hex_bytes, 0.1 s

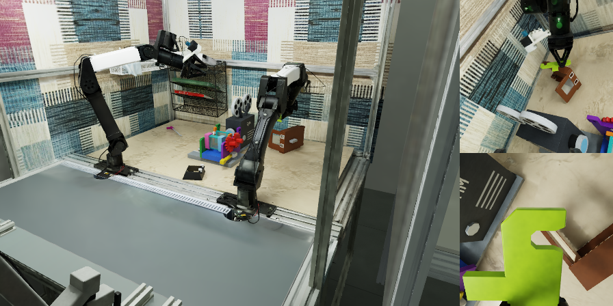R 224 389 1419, -28 86 43, 95 30 2, 31. L -110 181 1384, 94 31 16, -4 55 -83, 41. Camera 576, 0 37 93, 100 0 0

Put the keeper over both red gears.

82B77E7EA83D8237E9D09800800800800800800920
